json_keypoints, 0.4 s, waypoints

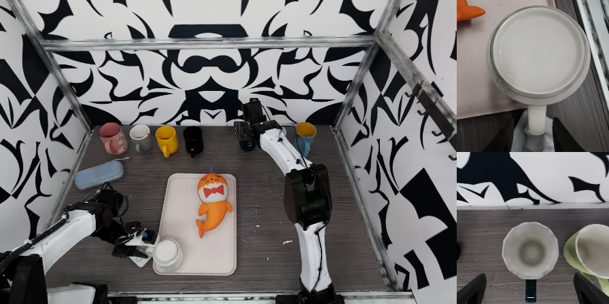R 577 -158 155, 70 2 -71, 1 -100 -1, 93. L 162 191 56, -10 -55 -83, -98 19 0, 44. Camera -118 -64 897, 62 -1 -78, -1 -100 0
{"right": {"points": [492.6, -159.5, 240.6, 576.0, -101.2, 155.6, 577.5, -214.3, 154.6]}, "left": {"points": [174.3, 257.2, 155.2, 130.6, 196.7, 56.0, 193.2, 184.9, 56.1]}}

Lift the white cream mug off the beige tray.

{"right": {"points": [492.1, -158.1, 253.4, 578.2, -100.9, 170.0, 578.7, -214.9, 170.1]}, "left": {"points": [171.2, 255.6, 147.4, 126.8, 194.8, 48.5, 190.1, 182.7, 48.5]}}
